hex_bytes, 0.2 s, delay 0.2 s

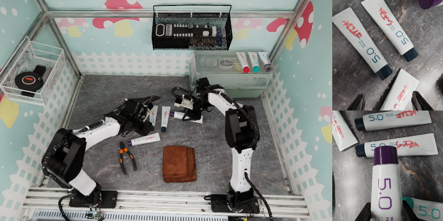R 94 889 563, -59 81 0, 17 13 98, 35. L -97 885 504, 39 84 39, 79 -9 -60, 51. Camera 970, 0 83 56, 100 0 0

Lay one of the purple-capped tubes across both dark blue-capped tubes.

90F7C18C283F80B7DDC8B7437DD79576C7F392A685
